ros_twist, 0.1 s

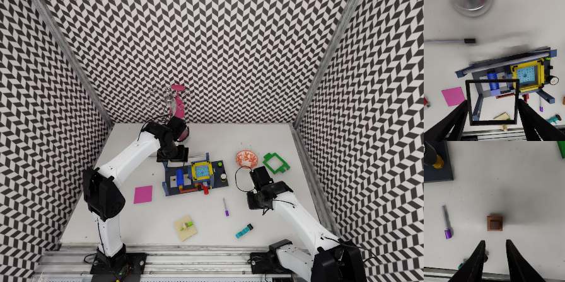R 213 -243 75, 26 3 -96, 9 -100 -1, 36. L 372 105 162, 21 -3 -98, -3 -100 3, 78. Camera -107 -60 880, 63 0 -77, 0 -100 -1

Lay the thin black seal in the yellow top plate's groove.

right_twist: {linear: {x: 0.000, y: 0.000, z: 0.000}, angular: {x: 0.00, y: 0.00, z: 0.00}}
right_gripper: {position: 0.037}
left_twist: {linear: {x: 0.036, y: -0.129, z: -0.046}, angular: {x: -0.01, y: -0.09, z: 0.24}}
left_gripper: {position: 0.068}
